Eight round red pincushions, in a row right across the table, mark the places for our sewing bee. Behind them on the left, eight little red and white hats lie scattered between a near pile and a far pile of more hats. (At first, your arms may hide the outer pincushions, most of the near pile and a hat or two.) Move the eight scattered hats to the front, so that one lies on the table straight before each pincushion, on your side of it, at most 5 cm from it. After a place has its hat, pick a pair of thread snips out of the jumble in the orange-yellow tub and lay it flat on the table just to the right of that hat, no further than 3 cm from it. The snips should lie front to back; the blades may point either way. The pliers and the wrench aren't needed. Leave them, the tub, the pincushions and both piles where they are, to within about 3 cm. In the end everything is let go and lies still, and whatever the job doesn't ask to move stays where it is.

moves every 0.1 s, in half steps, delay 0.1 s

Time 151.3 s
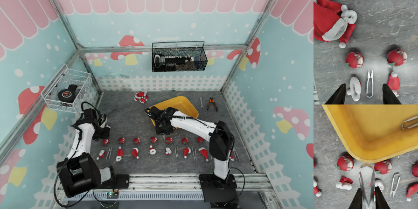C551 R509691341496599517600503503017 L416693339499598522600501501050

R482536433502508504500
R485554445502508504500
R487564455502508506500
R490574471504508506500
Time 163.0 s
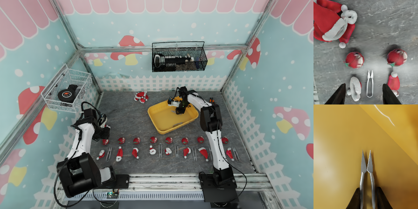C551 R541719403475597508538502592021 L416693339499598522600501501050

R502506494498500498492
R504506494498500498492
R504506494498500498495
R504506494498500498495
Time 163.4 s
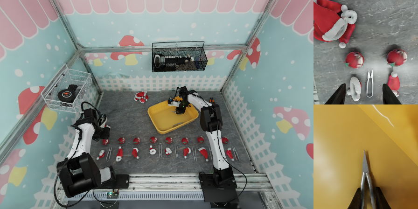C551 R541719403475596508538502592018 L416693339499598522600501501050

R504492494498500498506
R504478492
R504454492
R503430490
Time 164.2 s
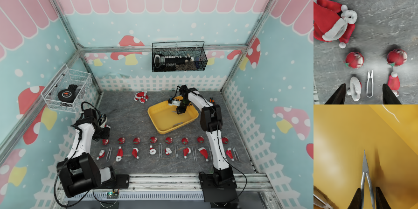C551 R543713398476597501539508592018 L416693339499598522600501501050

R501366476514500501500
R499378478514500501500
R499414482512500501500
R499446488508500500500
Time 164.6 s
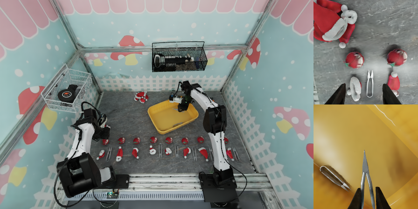C551 R543699395475597504538506592018 L416693339499598522600501501050

R500460494506500500500
R498458502510500499500
R496456506510500501500
R496456506510500501500
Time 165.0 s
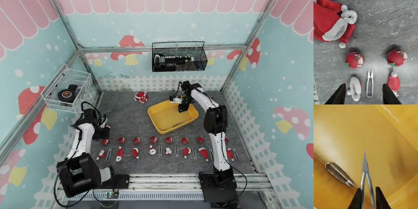C551 R543700393476597502538507592018 L416693339499598522600501501050

R496458508510500501500
R496460508512500501500
R498468508510502501500
R500484506
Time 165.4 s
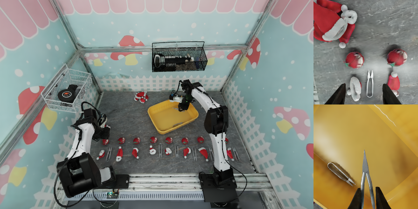C551 R543695394475597505538505592018 L416693339499598522600501501050

R502502506
R502512506
R502514504
R502512504
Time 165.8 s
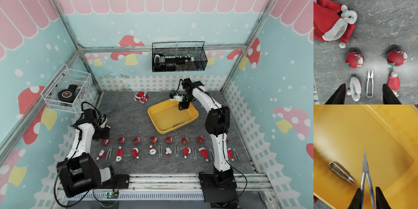C551 R543693394475597508538503592018 L416693339499598522600501501050

R500512502
R502512500
R502512500
R502512500
R502512498
R502512498
R502512498
R502512498
R500508498
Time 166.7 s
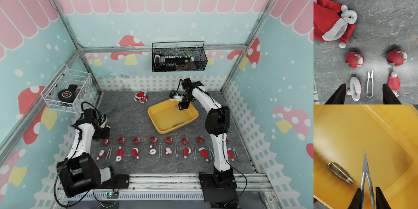C551 R543693394475597508539503592019 L416693339499598522600501501050

R500504496
hold
hold
hold
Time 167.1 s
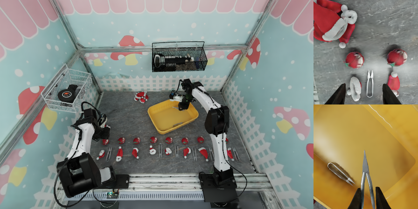C551 R543695394476597507539504592019 L416693339499598522600501501050

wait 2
R487498487500504500500
R474498472500508500500
R457492453502514500500
R441470445508518502500
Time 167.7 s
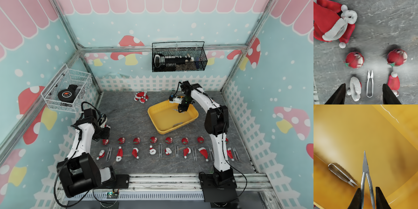C551 R541701389478598501542508591019 L416693339499598522600501501050

R431448450516524505500
R431444456518528505500
R437450458516532505500
R441458457514534505500
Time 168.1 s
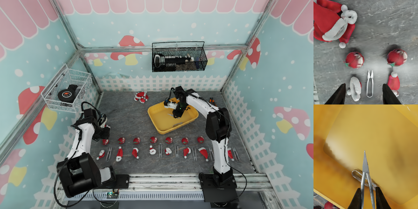C551 R532698379479598505548506587019 L416693339499598522600501501050

R441460453512536505500
R441456453512538505500
R439456454512538505500
R439460454512540505500
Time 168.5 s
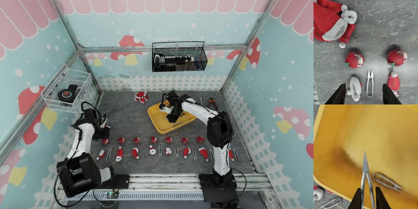C551 R522697368481598509560505580019 L416693339499598522600501501050

R443466451510542505500
R445472449510542505500
R445474449510542505500
R443474451512544505500
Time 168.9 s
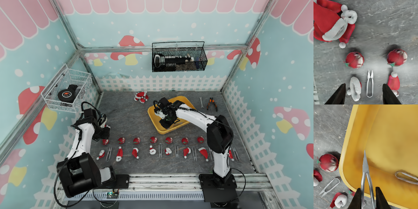C551 R512696357484598512572504569019 L416693339499598522600501501050

R443474451512544507500
R443476451512544507500
R445478451512544507500
R445478453512544505500
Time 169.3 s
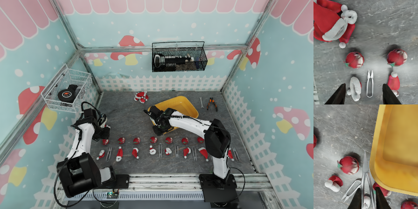C551 R503697346487598516583502556019 L416693339499598522600501501050

R445482453510544505500
R443484455510544505500
R443492453508544504500
R445498451508542502500
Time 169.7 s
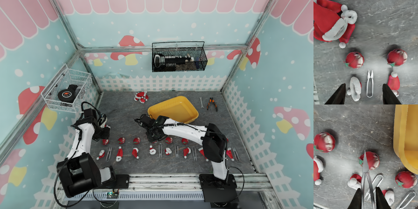C551 R492697335489597521592502540019 L416693339499598522600501501050

R447504451508542500500
R449508453508540500500
R453516455508540500500
R457526458508538500500
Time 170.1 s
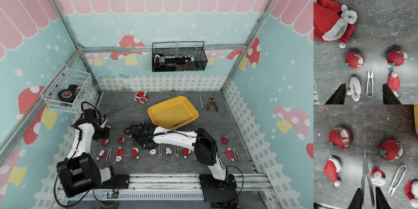C551 R482700324493597523597502524019 L416693339499598522600501501050

R462540464508536500500
R468546474508534500500
R479532489508526502500
R484526501510522503500
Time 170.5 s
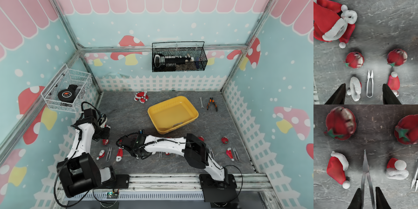C551 R478708317498597523599500512019 L416693339499598522600501501050

R482520507510518505500
R484524507510516503500
R488524505510510501500
R490522505508506500500
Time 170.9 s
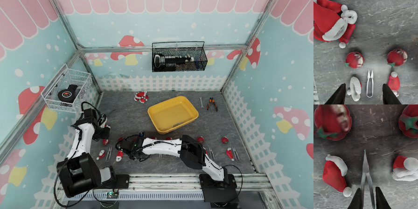C551 R476713317499597523600500503019 L416693339499598522600501501050

R492516506510504501500
R496518508510502499500
R498520508508502500500
R498518508508500498500
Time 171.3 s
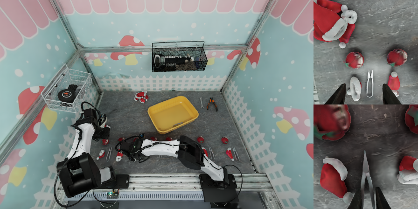C551 R475716317498597524600502500019 L416693339499598522600501501050

R498518508508500498500
R500518508508500498500
R500516506508500498500
R502510506508500498500
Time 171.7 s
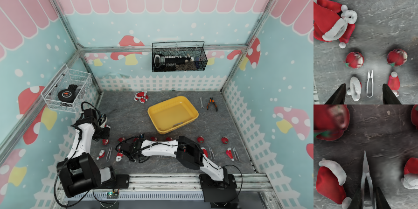C551 R475718317498597524600502500019 L416693339499598522600501501050

R500506506508500498500
R502504506508500498500
R500502506508500498500
R502502506508500498500
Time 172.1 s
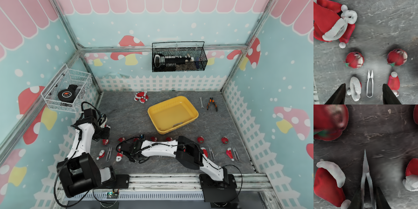C551 R475719317498597524600502500019 L416693339499598522600501501050

R502502506506500498500
R502502504
R502502504
hold
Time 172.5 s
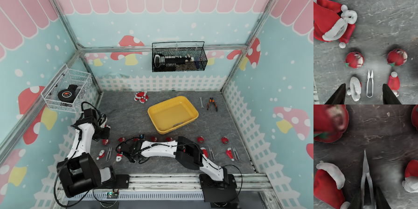C551 R475719317499596527600501500019 L416693339499598522600501501050

hold
hold
hold
R500500500500500500514
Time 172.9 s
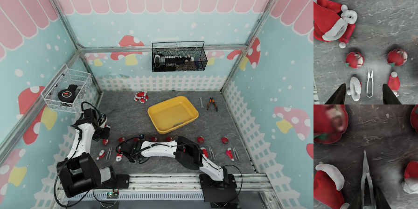C551 R475719318499596527600501500019 L416693339499598522600501501050

hold
hold
R500500500500500500493
hold
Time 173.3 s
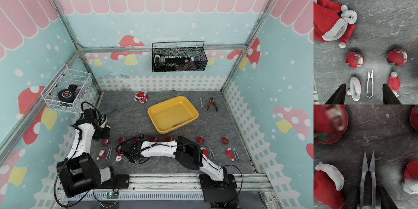C551 R475719318499596527600501500030 L416693339499598522600501501050

R500500500
R500480500500500500504
R500462500
R504436504498486498500
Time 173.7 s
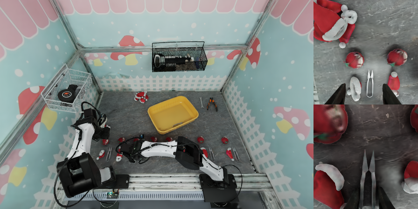C551 R476719317500596527600500500027 L416693339499598522600501501050

R507410512496474500500
R518396525496462500500
R526384534494454502500
R535386548492448504500
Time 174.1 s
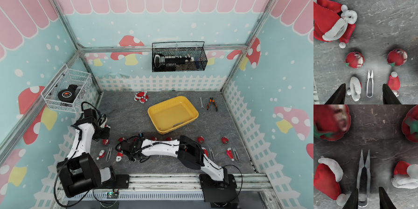C551 R478711320500597526599497513028 L416693339499598522600501501050

R545404551490444503500
R553428549488438499500
R553444545488436497500
R551448543488434499505
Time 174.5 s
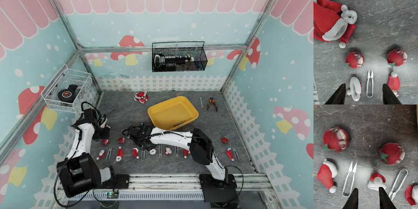C551 R486702330496597522593496536028 L416693339499598522600501501050

R547448541488432501505
R546448539488432503500
R544450539488432503500
R546454537488432503500
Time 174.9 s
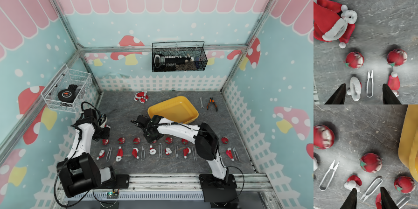C551 R495699340494599515580496559032 L416693339499598522600501501050

R546456535488432503500
R546456537488432505500
R542452540489432509500
R540452540491432509500
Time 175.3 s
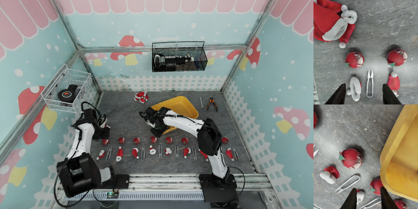C551 R504698347496600508564497577032 L416693339499598522600501501050

R540458540491432509500
R542468536488432507500
R544480535486432505500
R546492535484432503500
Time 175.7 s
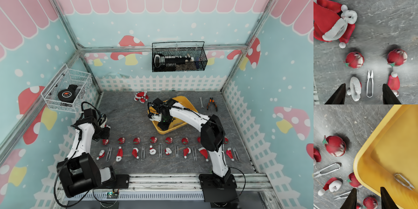C551 R512694356494600503540499591032 L416693339499598522600501501050

R550498535484432503500
R552500533484432503500
R554500533484432505500
R554506533484434505500
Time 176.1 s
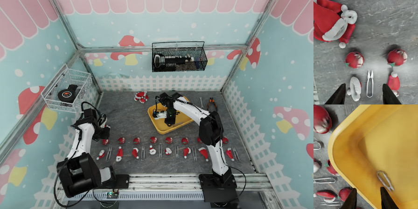C551 R523697366498600496510504599032 L416693339499598522600501501050

R554512533484434505500
R552524529484436505500
R545530523484440505500
R531520512488454505500
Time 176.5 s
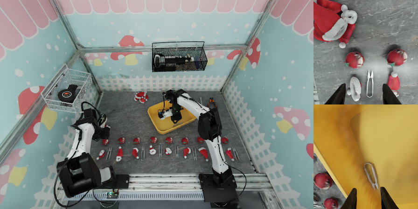C551 R532701372501600490486510599032 L416693339499598522600501501050

R518520505490460505500
R512518501492466504500
R510522501492470506500
R506520500494478506500
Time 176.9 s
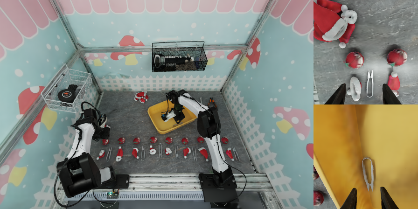C551 R536706374504599487469514594032 L416693339499598522600501501050

R502520496494484506500
R502520496494490506500
R500520496494492506500
R502520494494494504500
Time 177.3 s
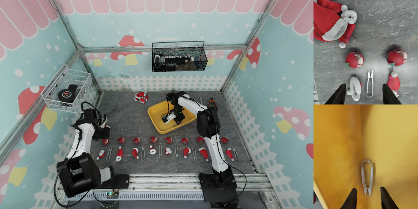C551 R536710374505599487462514592032 L416693339499598522600501501050

R502516494494496504500
R502514494494496504500
R500514494494498506500
R500514492494498506500
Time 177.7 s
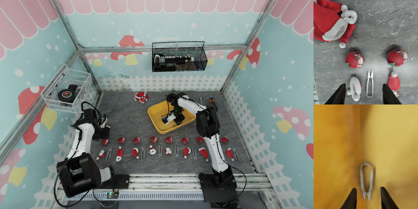C551 R537712375505599487461514591032 L416693339499598522600501501050

R500510492494498506500
R500504494494498506500
R498498494494498506500
R500498494494498506500
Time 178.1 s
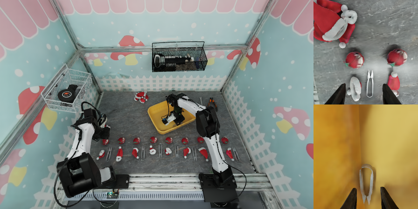C551 R537714374505599487461514591032 L416693339499598522600501501050

R500498492494498506500
R498498492494498506500
R498498492494500504500
R496498492
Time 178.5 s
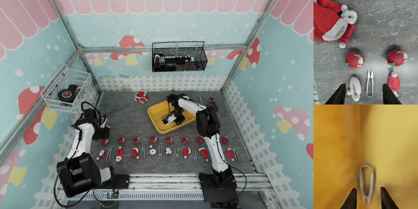C551 R537714374504599486460514591032 L416693339499598522600501501050

R498498494
R500498496
hold
hold
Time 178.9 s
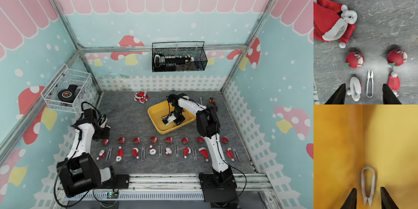C551 R537714373503599484460516590032 L416693339499598522600501501050

hold
hold
R498498504
R498496504
R498498504
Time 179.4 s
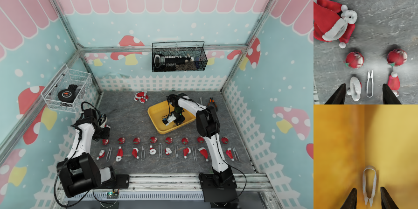C551 R537714373503599484460516590032 L416693339499598522600501501050

hold
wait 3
R500508500504502502500
R500514500508502506500
R500520500510502507500
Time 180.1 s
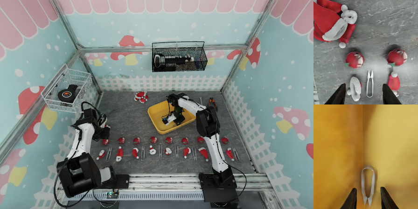C551 R537716373503599484460516590032 L416693339499598522600501501050

R496512504515502511500
R494502508515504511500
R496504504510502507500
R498504502506502506500
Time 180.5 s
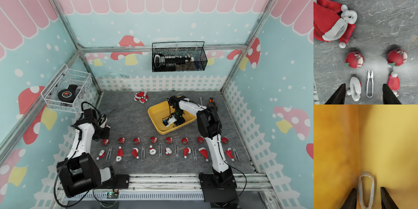C551 R537719374500599489460510591032 L416693339499598522600501501050

R500504498
R500504498
R500506496
R500506496
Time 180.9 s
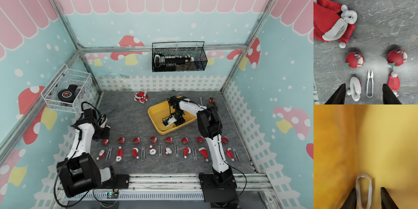C551 R537719374499599490460509591032 L416693339499598522600501501050

R500506496
R500506496
R500506496
R500508496
R500508496
R500508496502502502495
R500508496502502502495
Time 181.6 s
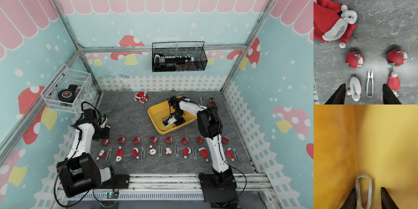C551 R536719374499600490460509591031 L416693339499598522600501501050

R500508496500502502492
R502508492500502500492
R502508492498502500492
R503506490498502500492
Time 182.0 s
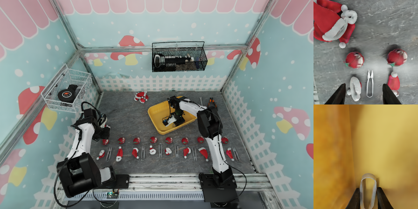C551 R536719375498600492460507591022 L416693339499598522600501501050

R503506488496502500492
R505506488496502498492
R505506488496502498492
R505508488494502498495
